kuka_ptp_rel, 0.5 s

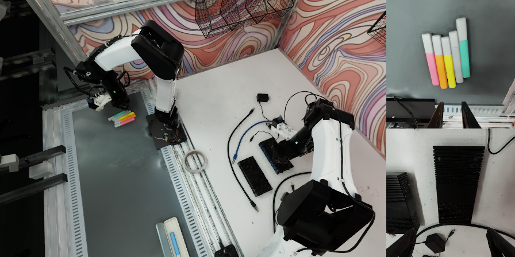R joints 40 129 119 -81 0 -50, 331 -24 89, -2 -2 -100, 100 0 -2, 90. L joints 143 79 51 -63 0 -40, -166 431 69, 1 -1 -100, -4 100 -1, 23. Camera -62 -102 710, 18 44 -88, 92 -38 0

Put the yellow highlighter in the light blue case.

R: GRIP(89.9)
L: PTP_REL {A1 -6.65, A2 -2.08, A3 -11.56, A4 9.82, A5 0.17, A6 -12.77}
L: GRIP(23.0)
